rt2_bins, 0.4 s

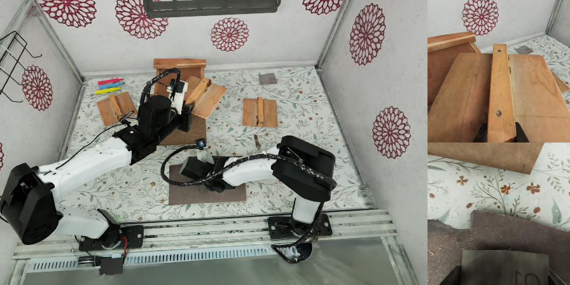R 223 -4 37, 63 15 -76, 22 -98 -1, 63. L 339 32 249, 81 -47 -35, -50 -87 1, 19. Camera -186 -29 861, 53 -2 -85, -6 -100 -2

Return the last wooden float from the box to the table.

0 128 127 130 129 128 129 17 128 128 128 128 128 128 255
